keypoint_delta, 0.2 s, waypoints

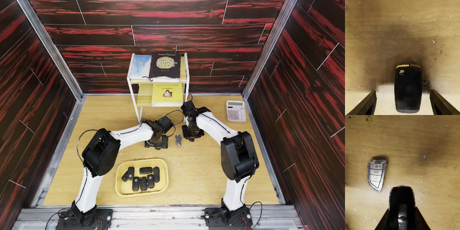R 103 799 484, -2 98 19, 99 -1 14, 32. L -80 871 473, -2 97 24, 100 3 -4, 71. Camera 891, 1 79 62, 100 -1 0

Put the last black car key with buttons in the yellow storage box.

R501489498509496516486497510 L501503504513496502504502504
